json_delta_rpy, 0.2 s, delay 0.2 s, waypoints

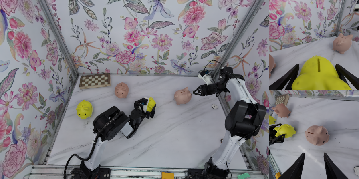R 443 -315 157, 34 54 -77, 44 -81 -38, 48. L 406 -9 87, 87 -48 -6, -48 -87 -3, 93. Camera -136 62 884, 64 2 -77, 1 -100 -1

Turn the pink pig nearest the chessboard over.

{"right": {"position": {"x": 11.9, "y": 11.2, "z": -25.9}, "rotation": {"roll": -0.6, "pitch": -1.2, "yaw": 0.3}, "grip": 0.53}, "left": {"position": {"x": -0.3, "y": -2.7, "z": 23.7}, "rotation": {"roll": -4.5, "pitch": -3.4, "yaw": -0.9}}}
